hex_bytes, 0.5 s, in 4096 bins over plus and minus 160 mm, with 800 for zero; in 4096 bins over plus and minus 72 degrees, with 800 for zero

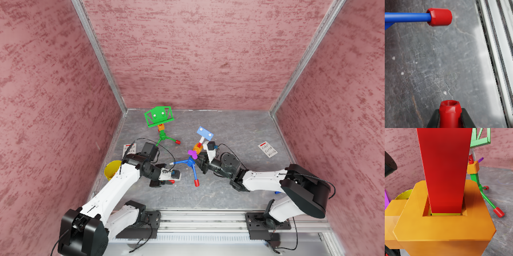R 26 667 368, -86 10 49, 50 32 81, 20. L -86 733 268, 59 81 -1, -14 9 -99, 21. Camera 863, 2 78 63, 100 -3 0

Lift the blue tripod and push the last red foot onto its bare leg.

802807801800800800ECC5836806EC7A0892719FFF
